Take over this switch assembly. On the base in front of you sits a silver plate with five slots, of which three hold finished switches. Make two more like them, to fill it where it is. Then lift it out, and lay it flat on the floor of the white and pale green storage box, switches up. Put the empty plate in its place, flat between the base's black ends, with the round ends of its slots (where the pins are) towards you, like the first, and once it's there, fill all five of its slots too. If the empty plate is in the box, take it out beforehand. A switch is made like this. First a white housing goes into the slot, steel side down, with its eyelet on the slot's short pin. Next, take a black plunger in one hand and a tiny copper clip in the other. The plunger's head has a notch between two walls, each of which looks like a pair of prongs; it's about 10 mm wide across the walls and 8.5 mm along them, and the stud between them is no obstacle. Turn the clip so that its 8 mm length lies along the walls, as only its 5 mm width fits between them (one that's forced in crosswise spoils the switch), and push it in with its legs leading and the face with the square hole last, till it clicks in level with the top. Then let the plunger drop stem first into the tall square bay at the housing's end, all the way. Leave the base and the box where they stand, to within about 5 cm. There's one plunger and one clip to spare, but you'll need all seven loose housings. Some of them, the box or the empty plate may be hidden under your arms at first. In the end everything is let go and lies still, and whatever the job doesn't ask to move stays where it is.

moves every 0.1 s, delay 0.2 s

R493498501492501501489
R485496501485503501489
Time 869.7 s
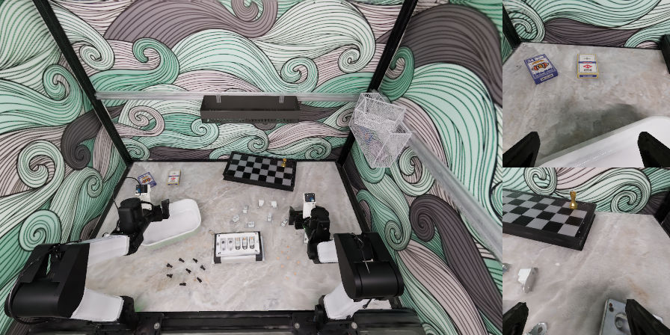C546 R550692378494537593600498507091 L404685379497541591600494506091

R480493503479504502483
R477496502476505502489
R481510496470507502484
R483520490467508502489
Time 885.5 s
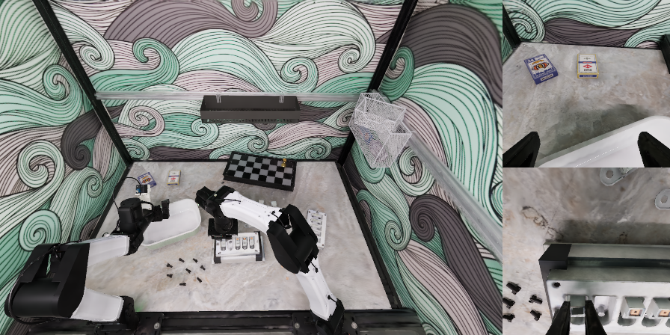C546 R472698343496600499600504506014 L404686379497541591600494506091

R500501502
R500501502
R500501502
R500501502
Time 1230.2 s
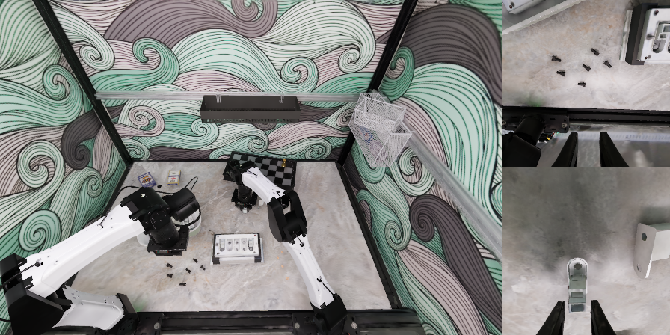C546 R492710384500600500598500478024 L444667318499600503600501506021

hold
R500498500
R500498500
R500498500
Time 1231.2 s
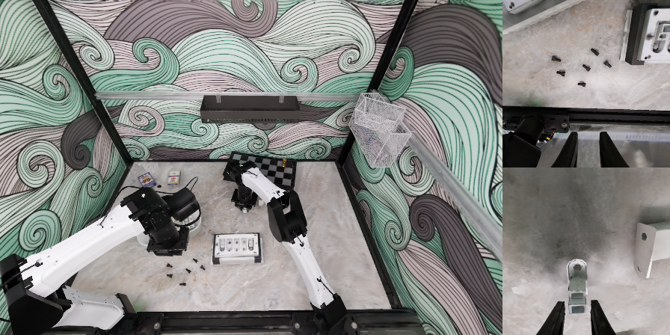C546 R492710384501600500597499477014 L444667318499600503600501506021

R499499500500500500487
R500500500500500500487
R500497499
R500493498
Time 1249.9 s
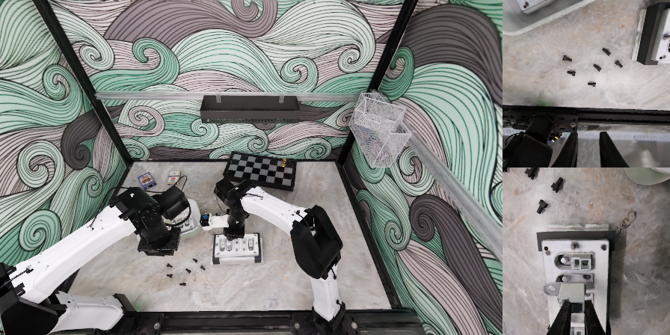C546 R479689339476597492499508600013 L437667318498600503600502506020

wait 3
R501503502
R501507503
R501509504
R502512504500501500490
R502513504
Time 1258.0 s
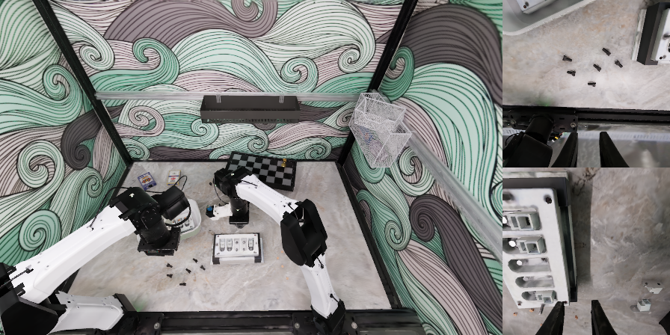C546 R492688356502600502501498600025 L437667318498600503600502506020

R530503531500496497500
R526503524500497497500
R527503524499497497508
R527504524499496497508
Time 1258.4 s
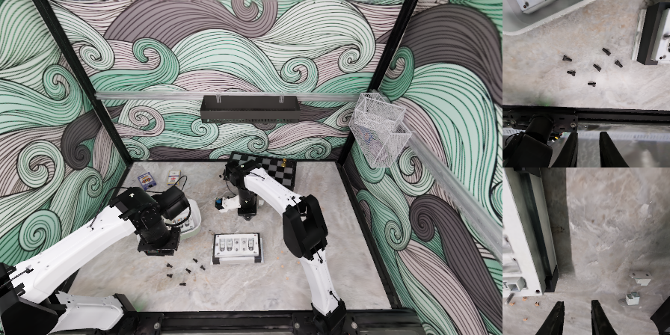C546 R498689364503600502501498600025 L437667318498600503600502506020

R530505530500496497500
R526505522499496497500
R528507522499496497500
R528508523499496497500
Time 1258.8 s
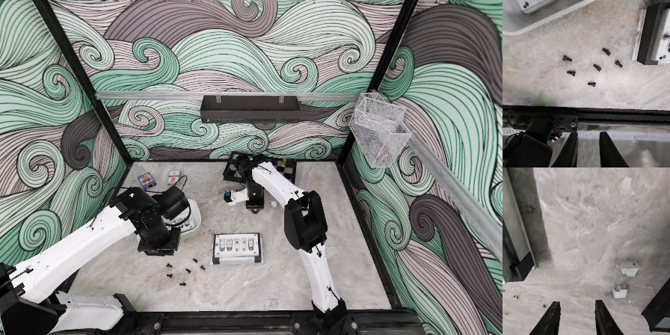C546 R507691374505600502501498600033 L437667318498600503600502506020

R531510528499496496500
R526508521499497497500
R527512520499497496500
R525513517499496496500
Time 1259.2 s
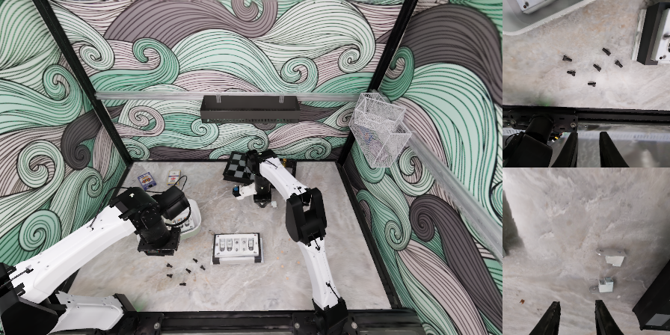C546 R513694382506600502501498600033 L437667318498600503600502506020

R523515520499496497500
R523515518499497497500
R519511513499498497500
R514510508499498498500
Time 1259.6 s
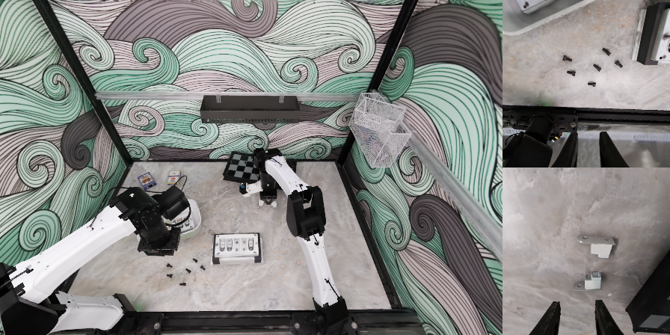C546 R519699388508600502499498600033 L437667318498600503600502506020

R509509505500497498500
R508511504500497498500
R508512505
R509514504
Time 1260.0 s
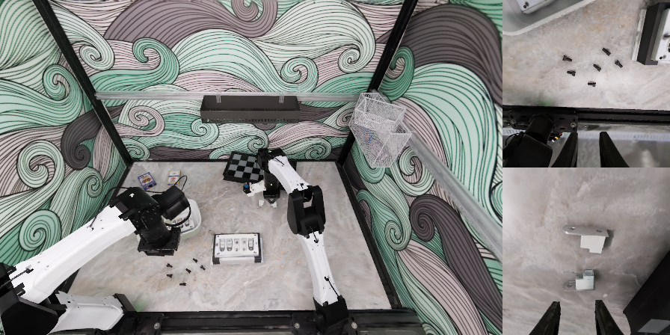C546 R521701390508600502499498600033 L437667318498600503600502506020

R510514504
R510515503498499498500
R509514502498499498500
R508512501498499498500
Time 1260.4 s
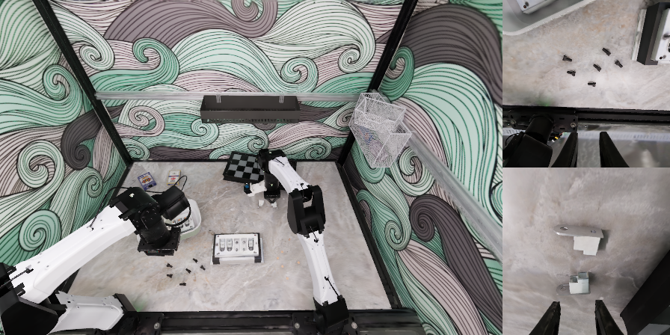C546 R522704391509600502498498600033 L437667318498600503600502506020

R506508500
R506505500
R506504500
R506504499
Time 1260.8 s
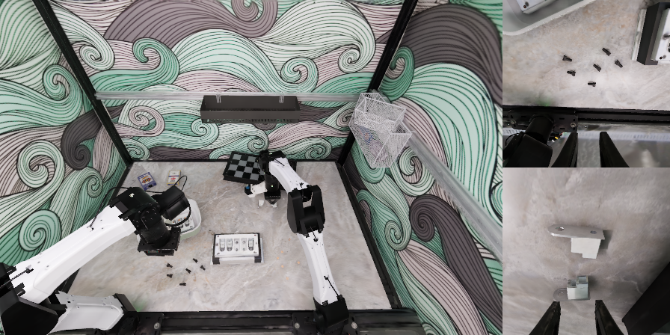C546 R523705392509600502498498600033 L437667318498600503600502506020

R506504500
R505504499
R504504499
R502503499
R501502499
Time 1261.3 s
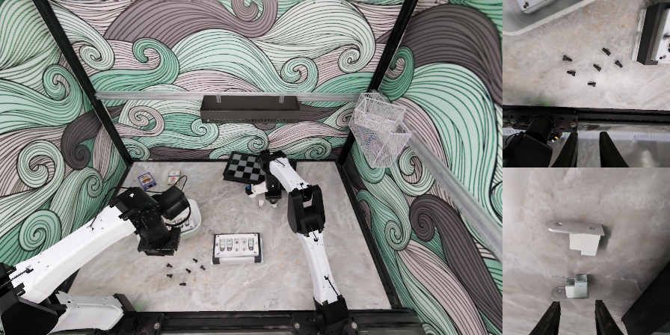C546 R524706392510599502498499600033 L437667318498600503600502506020

hold
hold
hold
hold
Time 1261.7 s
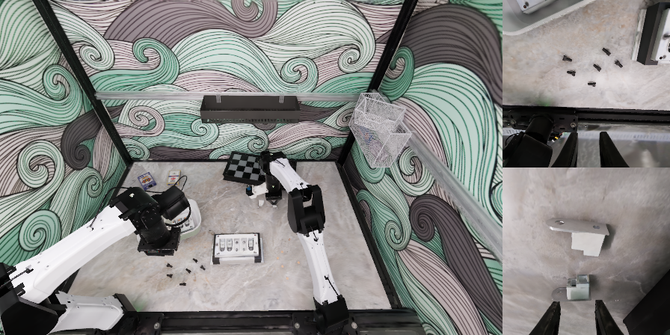C546 R524706391510599501497499600033 L437667318498600503600502506020

hold
R500502500
R500506500
R501508501
R501508502
R501508503501501501500
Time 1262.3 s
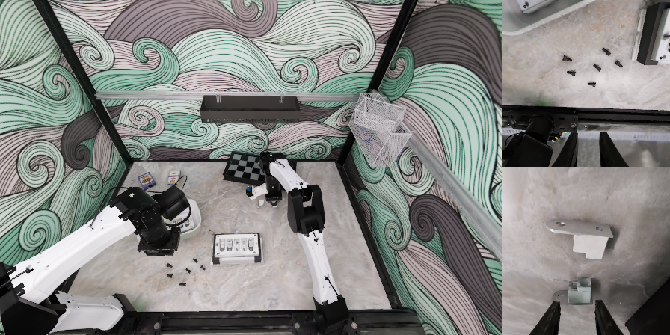C546 R524708391511599500497500600033 L437667318498600503600502506020

R501509502
R500506502
R499507502501501500500
R499507501
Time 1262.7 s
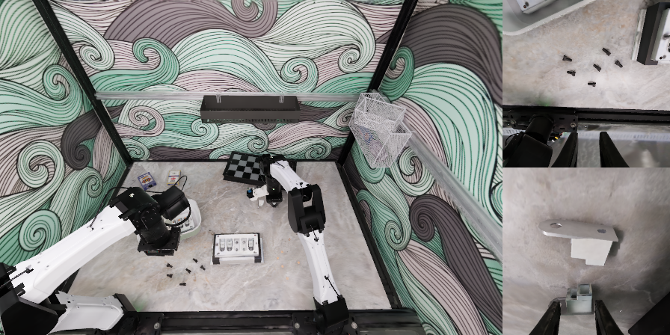C546 R525711391511599500498500600033 L437667318498600503600502506020

R499507501
R499505501
R499502502
hold
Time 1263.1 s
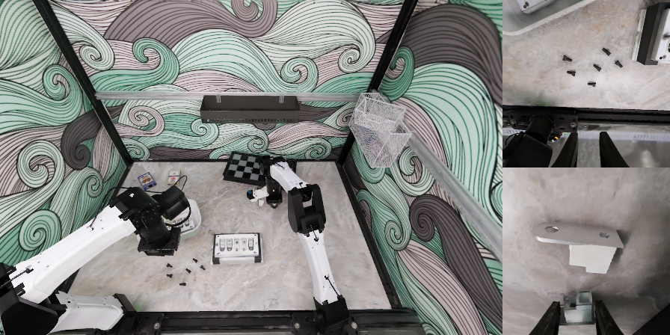C546 R525712391511599501498500600033 L437667318498600503600502506020

hold
hold
R500501499500501500467
R500501499500501500467
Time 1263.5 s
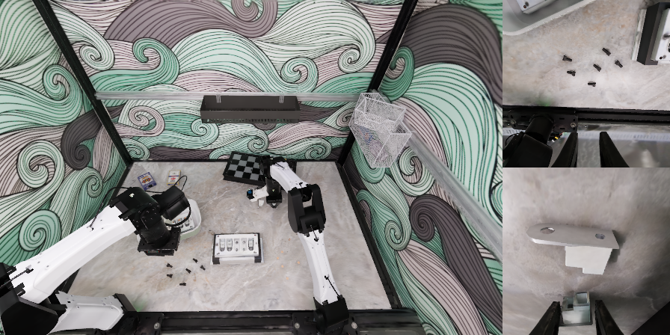C546 R525713392510599501498499600033 L437667318498600503600502506020

R499501499500501500475
R499500499500501500475
R500500499500501500475
R493497501500501505490
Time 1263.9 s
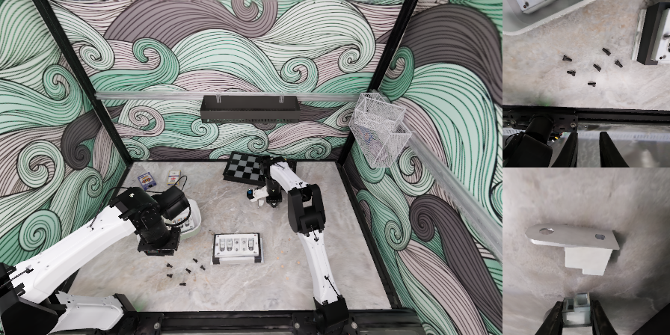C546 R525713392511599501498499600026 L437667318498600503600502506020

R486493503500500509490
R486490502500500516490
R486486502500500524490
R487483502501500529490
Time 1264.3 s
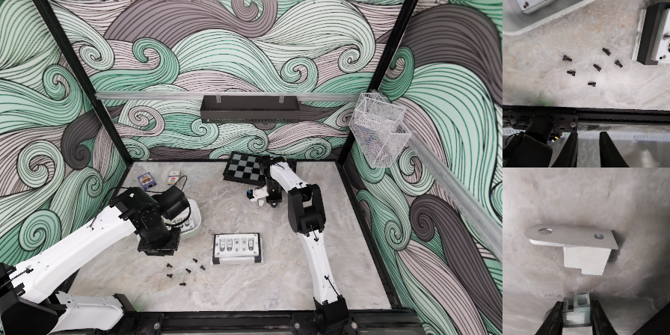C546 R524713392506600500500500600026 L437667318498600503600502506020

R487480501501498532490
R486477501502497532490
R486474500503496532490
R486471500504496533490
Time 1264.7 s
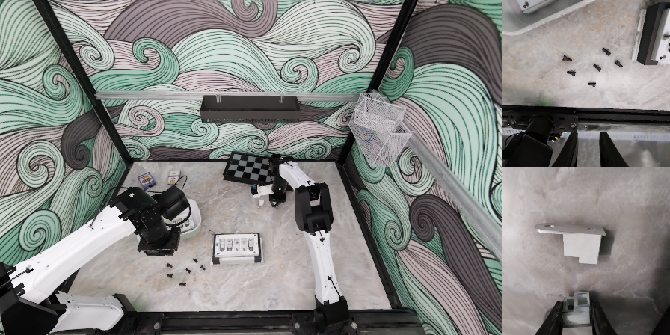C546 R525712392481598498503503600026 L437667318498600503600502506020

R485468500504496533490
R486466502505496533490
R486463504506497533490
R492465505507497529490
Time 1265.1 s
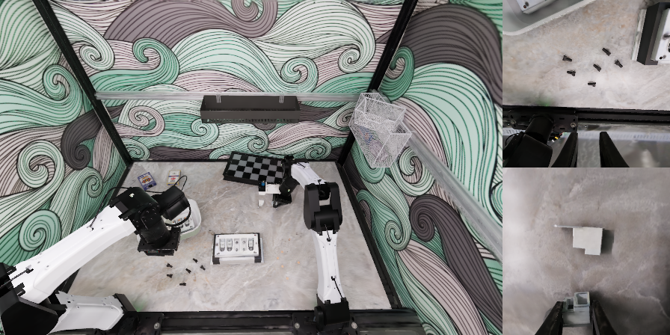C546 R524710390458591496504507600026 L437667318498600503600502506020

R498469505508497526490
R498473504508497527490
R496477503508498529490
R493481503507498531490
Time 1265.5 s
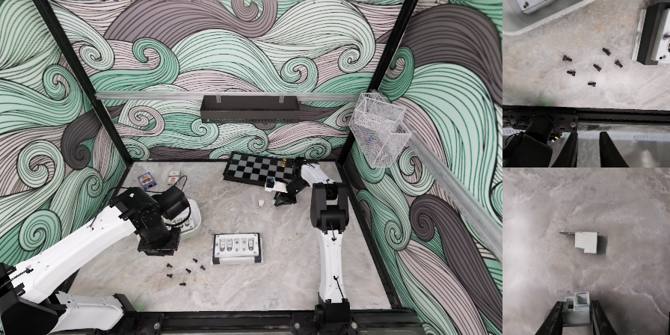C546 R526707391437577497503506600026 L437667318498600503600502506020

R491485503507498532490
R490492504506498526490
R490496502505498519490
R491496503505498513490
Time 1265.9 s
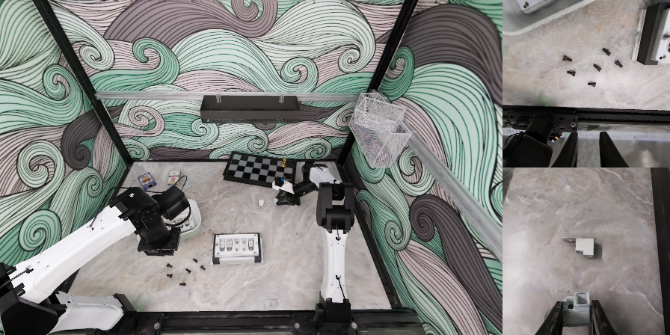C546 R526707391421561499502505600026 L437667318498600503600502506020

R492494504505498511490
R494496504504499509490
R495498503503499508490
R496497503503500508490
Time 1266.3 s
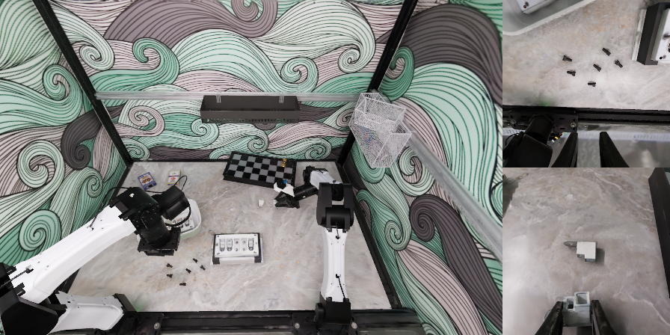C546 R525708391418557499501504600026 L437667318498600503600502506020

R497495503503500507490
R497493503503500507490
R498492503503500506490
R498492503503500506490
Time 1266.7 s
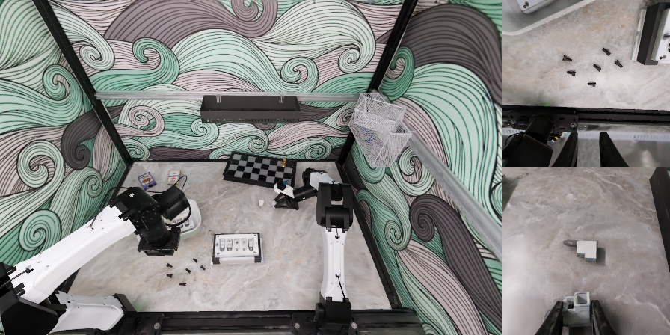C546 R525710391417555499501503600026 L437667318498600503600502506020

R498492502502500505490
R498492502502499505490
R498493502502499504490
R498494502501500503490
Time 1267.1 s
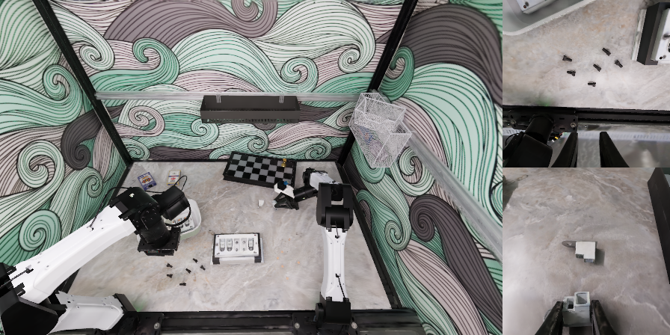C546 R525709391415553499501502600026 L437667318498600503600502506020

R499494502
R499494502
R500495502
R500496501
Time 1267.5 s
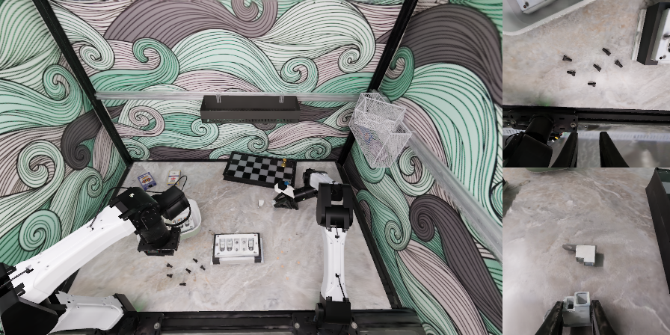C546 R524708391414551500500501600026 L437667318498600503600502506020

R500498500
hold
hold
R500500500
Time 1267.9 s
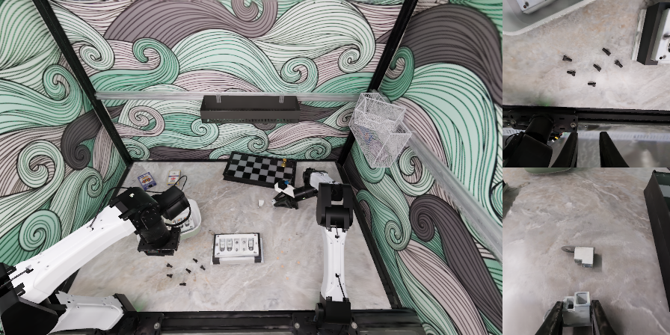C546 R524708391414551500501501600026 L437667318498600503600502506020

R500501500
R500503500
R500504500
R500504500
R500504500
R500504500500500500514
R500504500500500500513
R500504500500500500511
R500504499
R500504499
R500503499
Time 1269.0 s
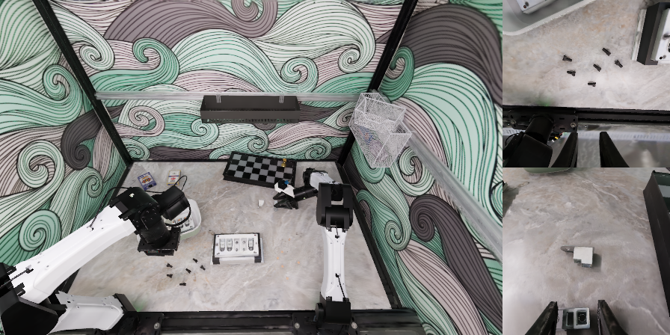C546 R524708392414551500501500600037 L437667318498600503600502506020

R500498498
R500494497498500500500
R503495498499499496500
R506496499500499493500
R507494500500499485500
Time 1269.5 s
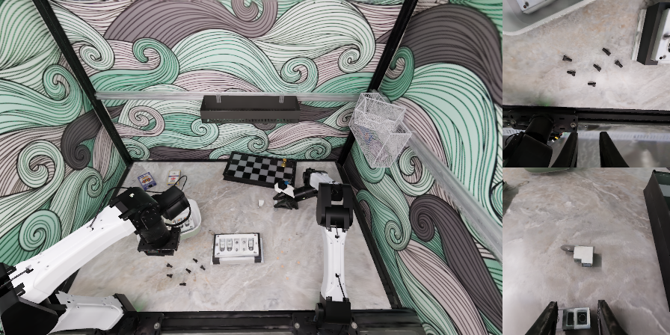C546 R524708391414551500501501600037 L437667318498600503600502506020

R507491500500500479500
R506486501500500474495
R505480502501500472495
R502480501501499471493
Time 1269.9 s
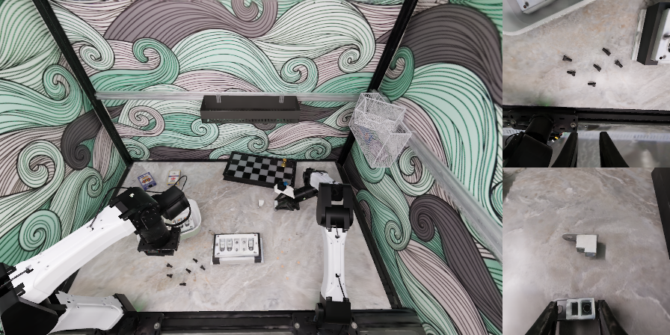C546 R527710391421562499502504600036 L437667318498600503600502506020

R503482500500499470500
R506483500500500469495
R508482500501500469500
R502478504503500473495
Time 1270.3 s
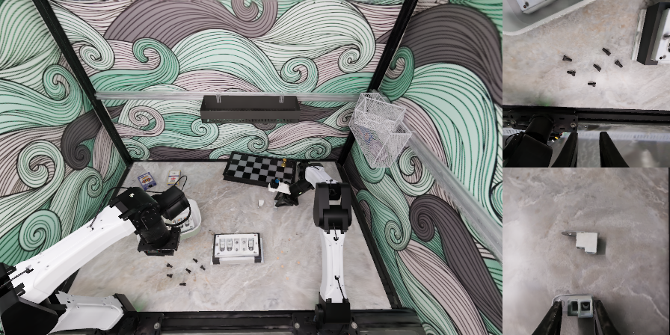C546 R526708391439579497501504600028 L437667318498600503600502506020

R497475508505500477500
R497478508505500477500
R500484506504501475500
R505491503502501472500
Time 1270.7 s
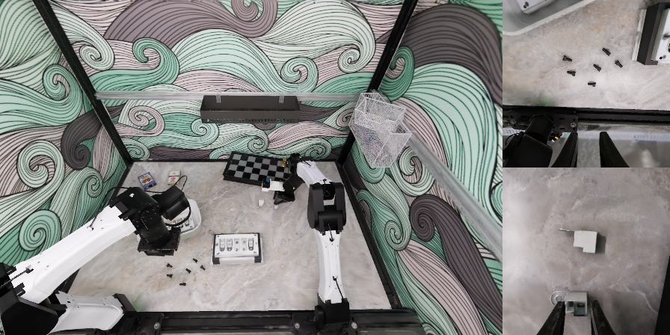C546 R524705392458590498500502600024 L437667318498600503600502506020

R507496502501501470500
R509502501501501470500
R510509498499501469500
R511510497498501476500
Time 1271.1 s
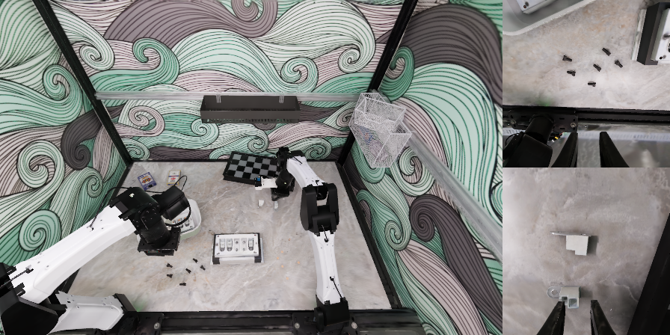C546 R523702394479598502500498600024 L437667318498600503600502506020

R511504499499501484500
R511499500501501490500
R508496501501500493500
R506496502502500494500
